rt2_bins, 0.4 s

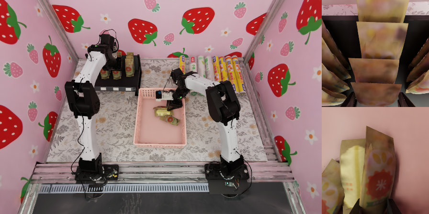R 348 -42 28, -13 44 -89, 99 5 -12, 30. L 546 257 142, 46 0 -89, -4 -100 -2, 52. Camera -167 -3 889, 51 1 -86, -1 -100 -1

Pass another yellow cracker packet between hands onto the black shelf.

0 128 136 145 128 127 128 177 128 128 128 128 128 128 114
